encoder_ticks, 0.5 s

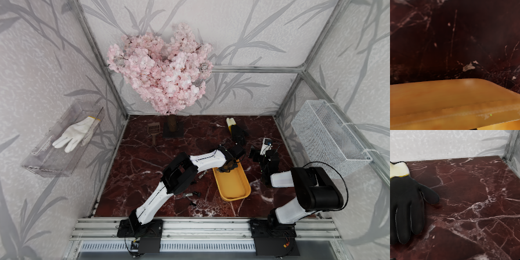R joints 2 91 20 52 11 2, 385 -326 103, 93 -17 -34, -17 -99 2, 92. L joints -57 136 108 -40 -8 -70, 311 -137 25, 30 -22 -93, 20 -94 29, 11. Camera -115 61 880, 63 -1 -77, 0 -100 1
2068,3084,2270,2636,2171,2075,92,1403,3598,3273,1588,1961,1252,11

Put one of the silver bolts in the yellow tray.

2068,3084,2270,2636,2171,2075,92,1400,3599,3267,1618,1972,1265,0
